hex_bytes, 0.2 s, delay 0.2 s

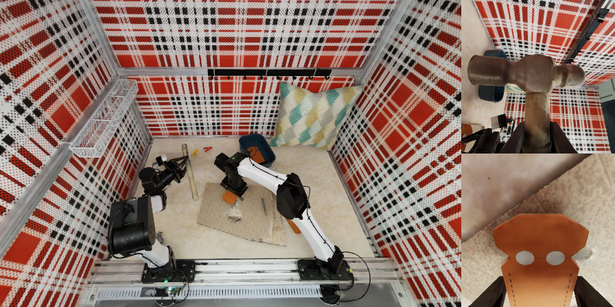R 22 831 453, -2 100 1, 81 2 -59, 64. L -188 661 516, 64 -2 77, -7 -100 4, 21. Camera 884, 1 76 64, 100 -1 0

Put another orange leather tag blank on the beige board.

7FF80682F80780E801527800800800800800800FFF
